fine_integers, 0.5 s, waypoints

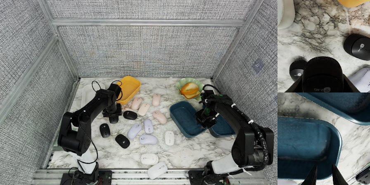R 256 -300 105, -1 1 -100, -86 -50 0, 26. L 332 219 94, 15 2 -99, 13 -99 0, 60. Camera -130 69 881, 63 -1 -77, 0 -100 1
25597,-30011,10523,-27208,15646,149,2554,33192,21948,9391,-31134,-2048,-2397,5996

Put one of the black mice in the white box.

25545,-22406,10357,-27907,14599,-271,6570,37873,25107,10493,-30902,2693,-3269,3922
